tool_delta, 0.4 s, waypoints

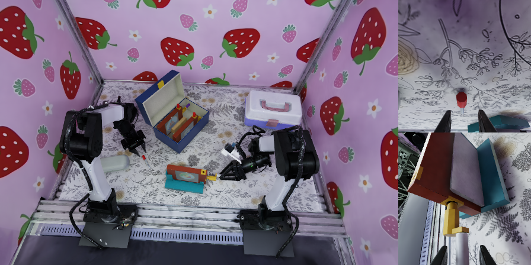R 108 841 348, -89 39 -25, 12 70 70, 33. L -253 874 474, 29 92 -26, 83 -10 55, 27. Camera 911, 1 83 56, 100 -1 0

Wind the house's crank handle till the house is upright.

R500500500501500500499 L503497520500499500501
